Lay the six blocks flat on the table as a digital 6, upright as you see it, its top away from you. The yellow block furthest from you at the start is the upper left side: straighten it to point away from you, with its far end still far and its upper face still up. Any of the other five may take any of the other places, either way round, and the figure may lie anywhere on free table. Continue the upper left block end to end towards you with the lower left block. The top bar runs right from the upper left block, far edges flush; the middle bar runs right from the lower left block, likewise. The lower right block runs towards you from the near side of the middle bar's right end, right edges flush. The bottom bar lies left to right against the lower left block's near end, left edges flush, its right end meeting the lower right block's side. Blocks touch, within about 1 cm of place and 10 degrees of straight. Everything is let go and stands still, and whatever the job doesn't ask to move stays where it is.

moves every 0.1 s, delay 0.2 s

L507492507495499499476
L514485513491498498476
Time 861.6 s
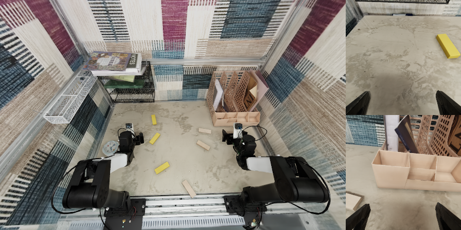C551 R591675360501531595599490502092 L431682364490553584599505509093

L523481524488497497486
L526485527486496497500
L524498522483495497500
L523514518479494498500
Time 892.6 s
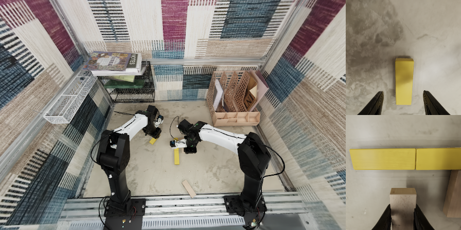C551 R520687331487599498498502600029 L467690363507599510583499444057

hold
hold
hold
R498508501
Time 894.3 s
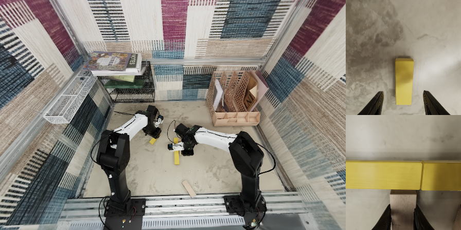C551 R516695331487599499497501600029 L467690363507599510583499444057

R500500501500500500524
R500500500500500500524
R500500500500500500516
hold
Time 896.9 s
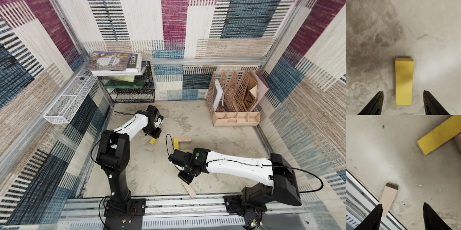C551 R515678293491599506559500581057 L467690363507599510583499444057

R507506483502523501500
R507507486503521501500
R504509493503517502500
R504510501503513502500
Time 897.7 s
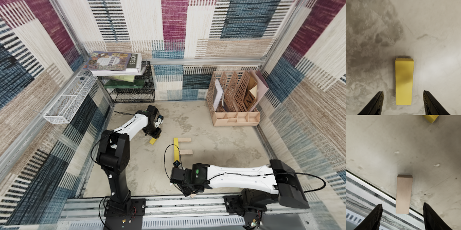C551 R515682284492599509579501561057 L467690363507599510583499444057

R504513505502504499500
R504512505502504499500
R504509505502503499500
R505506504
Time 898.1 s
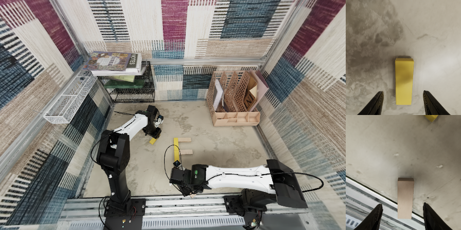C551 R514685284492599509581501559057 L467690363507599510583499444057

R505504504
R506504504
R506504504
R505503503
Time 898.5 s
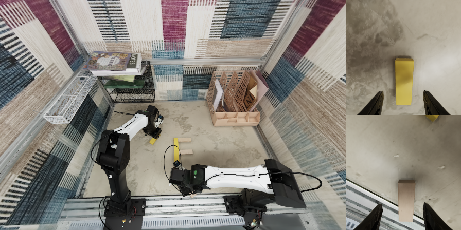C551 R514685284492599509582501558057 L467690363507599510583499444057

R503501503
R501500502
hold
hold
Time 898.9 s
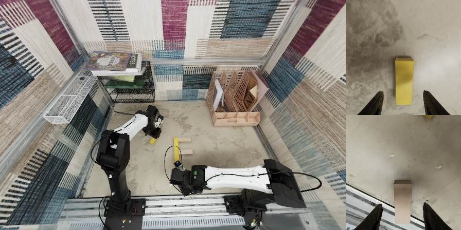C551 R516687285493599511582499557057 L467690363507599510583499444057

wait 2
R499510500
R497522500
R496527501
R494528502
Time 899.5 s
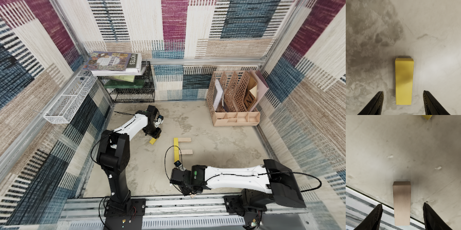C551 R516689285493599511582499557057 L467690363507599510583499444057

R494518502
R494509502
R495503501
R497503500
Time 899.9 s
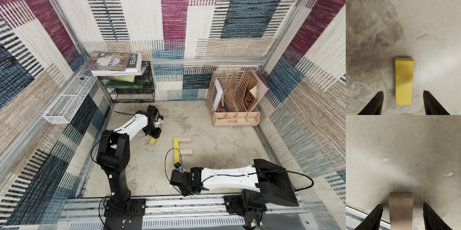C551 R515695285493599511583499556057 L467690363507599510583499444057

R499503500500499500460
R499503499500499500460
R500503499500499499479
R500503499500499499491
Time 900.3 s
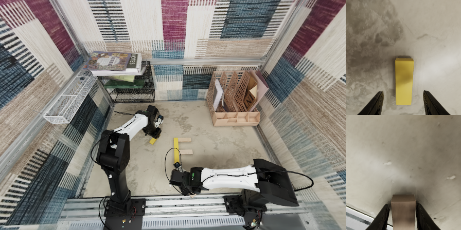C551 R514695285492599512583500556028 L467690363507599510583499444057

R500503499500499499491
R500503499500499499490
R500485500
R501467500
R502454509500505500490
R505446519500511501490
R511452530500516502490
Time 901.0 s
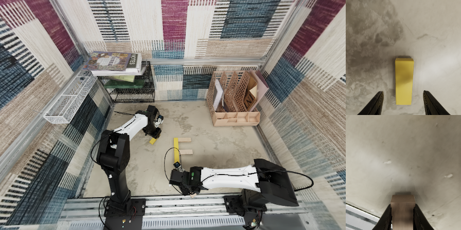C551 R514693286494599511583499556028 L467690363507599510583499444057

R517461537500519501490
R519471536500518500490
R518479536500517501490
R515484537501517502490
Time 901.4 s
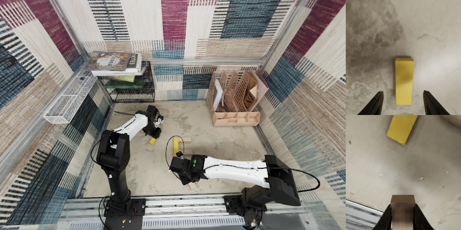C551 R517682297496599512591499541028 L467690363507599510583499444057

R513487538501517502490
R510492535501517502490
R507497531501517502490
R506500525501516502490
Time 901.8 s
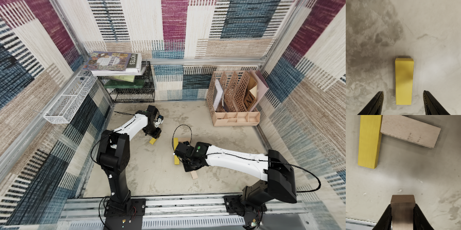C551 R522680310498599513597499524028 L467690363507599510583499444057

R501497518502512503490
R497497513502509503490
R494499509503507504490
R494501508502506503490
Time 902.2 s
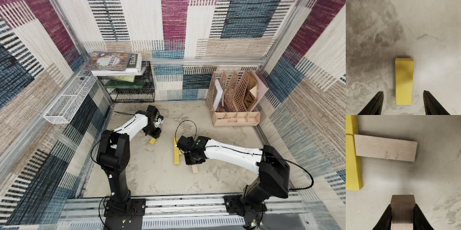C551 R525684315501599512599497513028 L467690363507599510583499444057

R496501508502506503490
R498502506502506502490
R499503505502505502490
R500504504501505501490
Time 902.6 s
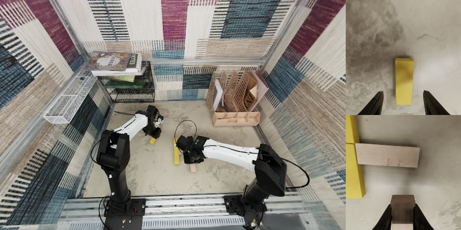C551 R524686317500599513600499508028 L467690363507599510583499444057

R501504504501505501490
R501501503501504501490
R501498502501503501490
R501496502501503501490
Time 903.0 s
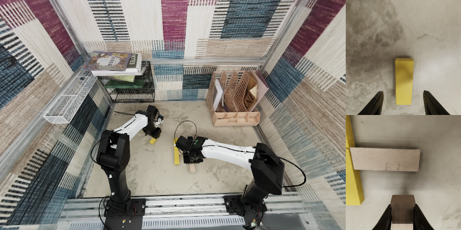C551 R523688318500599513600499505028 L467690363507599510583499444057

R501496501
R502496501
R502496501
R502496501
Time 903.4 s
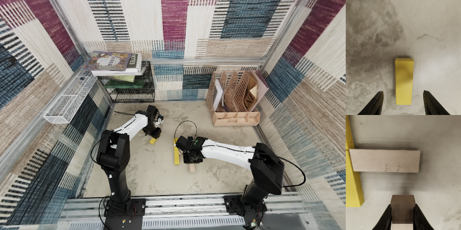C551 R523688318500599513600499505028 L467690363507599510583499444057

R501496501
R500496501
R500496501
R500496500
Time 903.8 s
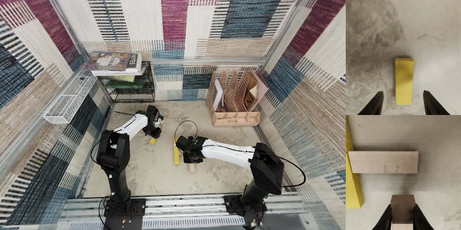C551 R524688318500599513600499503028 L467690363507599510583499444057

R499496500
R499496500
R500496500
R499497500
R500498500
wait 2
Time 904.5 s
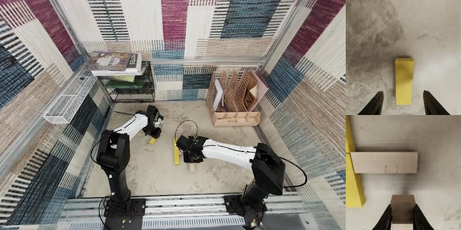C551 R524687318500599514600500503028 L467690363507599510583499444057

hold
R502509504 L502511503
R503518509 L505523507
R503523511 L505529508
R501527510 L505530507
R498522510499497499490 L503520504
R497517511499497499490 L501512501
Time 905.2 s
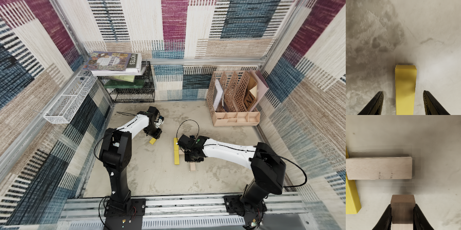C551 R525690321499599515600501501028 L468696365507599509583499444057

R497511509499497499490 L501507499
R496508506 L501507498
R494507504 L500507497
R494506504 L500507496
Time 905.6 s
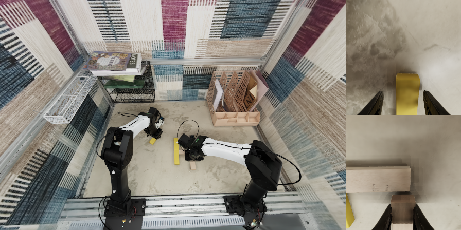C551 R526693323501599514600499502028 L468697366508599511583500444057

R494506504 L500506496
R494507503 L501503498
R496506502
R497504501
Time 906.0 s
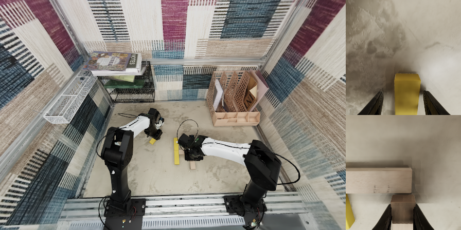C551 R525694324501599514600499503028 L468699365507599510583499444057

R498501501500500501524 L501500500500501500461
R498500500500500501524 L501500500500501500461
R499500500499500501517 L501500499500501500478
L501501499499501500490
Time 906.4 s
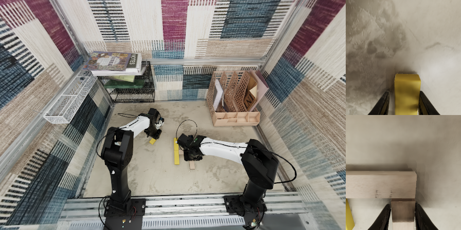C551 R525694324500599514600499503051 L468698365508599510583499445029

L500501499499501500490
L500500499499501500490
R501483498 L500482499
R501465498 L500464499
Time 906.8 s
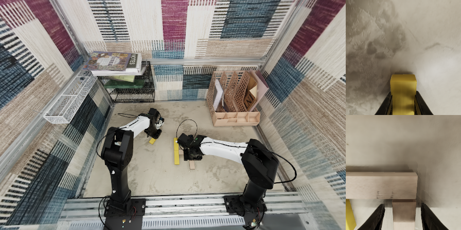C551 R525694324500599514600500503052 L468698365508599510583499444029

R509453502 L507453492500506500490
R520449503 L513447483501512500490
R534458504500500499523 L519455469501516500490
R541468505499500498523 L522461462501517499490
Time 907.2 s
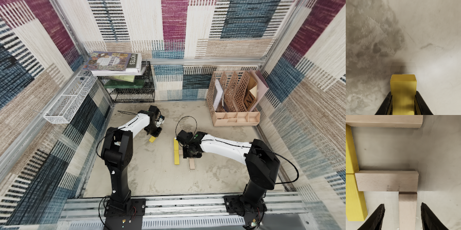C551 R524684326498599514600502503052 L470691364507599509581499441029

R542477505499499498512 L523469461502517499490
R530485501499498498500 L514480470501512499490
R529485501499497499500 L515486470500512499490
R532485501499497499500 L517489469501513499490
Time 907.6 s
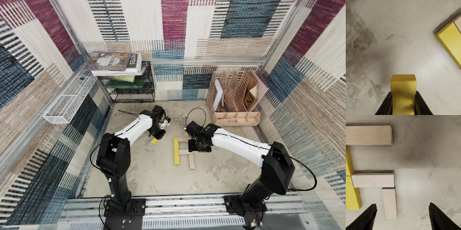C551 R536676331499599515600501500074 L478683353508599507569500428029

R537482503499497499500 L522489462501515498490
R531485502 L519487471502512498490
R530491500499497499500 L519486474503512497490
R531495502499497499500 L519488473503512497490
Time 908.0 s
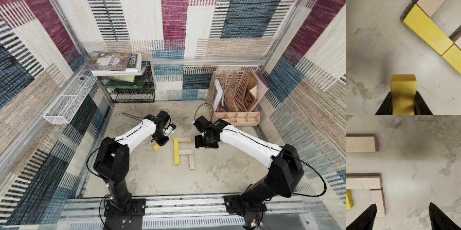C551 R545672334499599515600501500074 L485684342508600504558499419029

R535497504499497500500 L522489466502514497490
R529498501 L520488473503512497490
R523498499499496500500 L520488474503512496490
R519498498499496500500 L520489473503512496490
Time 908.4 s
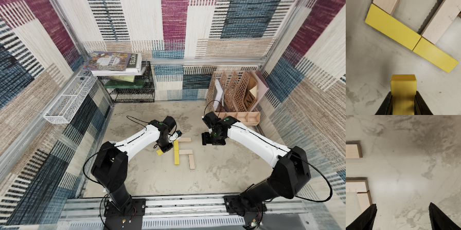C551 R556671338500599514600500499074 L492683333508600503547499412029

R521498499500497500500 L523489467502514496490
R518498498 L520489474502511496490
R510498495 L519490475502511496490
R503498494 L519493473502511496490
